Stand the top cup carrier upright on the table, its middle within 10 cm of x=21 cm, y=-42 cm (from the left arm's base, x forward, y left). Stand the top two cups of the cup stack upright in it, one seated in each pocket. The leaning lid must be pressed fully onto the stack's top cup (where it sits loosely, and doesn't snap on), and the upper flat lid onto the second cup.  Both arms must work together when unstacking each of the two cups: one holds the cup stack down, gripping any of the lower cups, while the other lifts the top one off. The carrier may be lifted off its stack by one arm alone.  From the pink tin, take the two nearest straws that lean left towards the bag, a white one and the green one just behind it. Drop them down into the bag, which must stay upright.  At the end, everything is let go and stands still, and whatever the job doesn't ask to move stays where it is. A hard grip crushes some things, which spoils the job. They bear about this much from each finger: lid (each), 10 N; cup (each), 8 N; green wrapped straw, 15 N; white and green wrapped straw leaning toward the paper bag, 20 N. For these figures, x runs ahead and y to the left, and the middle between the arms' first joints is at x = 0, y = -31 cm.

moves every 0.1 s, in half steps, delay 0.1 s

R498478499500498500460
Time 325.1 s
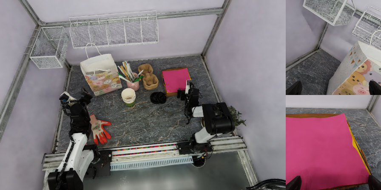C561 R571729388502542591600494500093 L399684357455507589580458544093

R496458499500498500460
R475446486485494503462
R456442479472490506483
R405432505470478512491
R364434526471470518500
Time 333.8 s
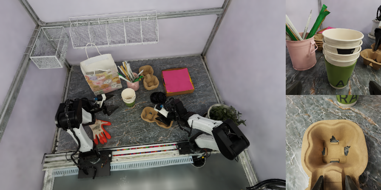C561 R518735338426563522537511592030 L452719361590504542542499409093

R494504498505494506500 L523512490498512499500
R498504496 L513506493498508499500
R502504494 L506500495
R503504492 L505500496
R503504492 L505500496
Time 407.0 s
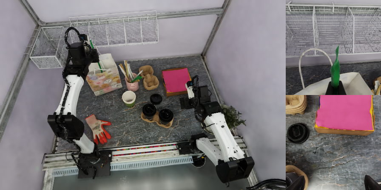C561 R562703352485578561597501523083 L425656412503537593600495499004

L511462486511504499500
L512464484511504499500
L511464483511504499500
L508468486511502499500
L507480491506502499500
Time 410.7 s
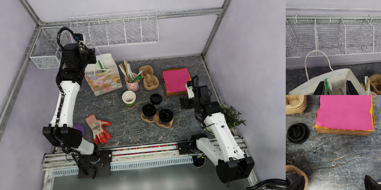C561 R562703352485578561597501523083 L426644399505531595600495496029

L497486412494500501500
L497504445493500499500
L497518468493500499500
L499518484493500499500
L500514490493500499500
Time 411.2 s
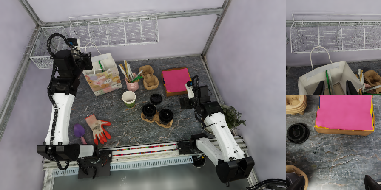C561 R562703352485578561597501523083 L426638386505529595600495496029

L500506490
L499504489
L499504489
L497502490
L499498492
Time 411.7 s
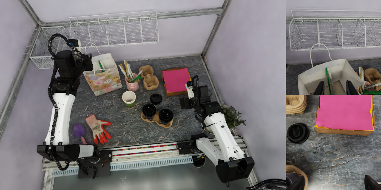C561 R562703352485578561597501523083 L426640386505532595600495496029

L499494492
L501492496
L500492497
L500494500
L500496500
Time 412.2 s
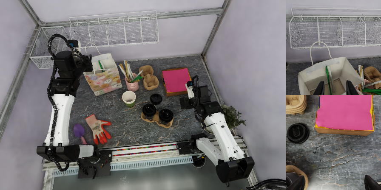C561 R562703352485578561597501523083 L426640385505533594600495496029

L502496501
L502496501
L500496500
L499496502
L499496502
L500496500
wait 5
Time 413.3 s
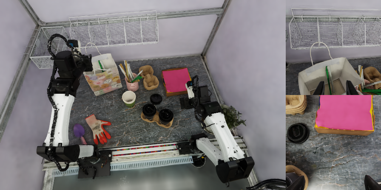C561 R562703352485578561597501523083 L426640385505532594600495496029

hold
hold
hold
hold
hold
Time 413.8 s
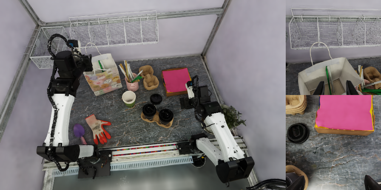C561 R562703352485578561597501523083 L427640385505532594600494496029

hold
hold
hold
hold
hold
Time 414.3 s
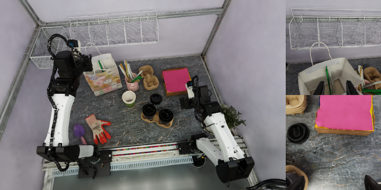C561 R562703352485578561597501523083 L427640385505532595600494496029

done
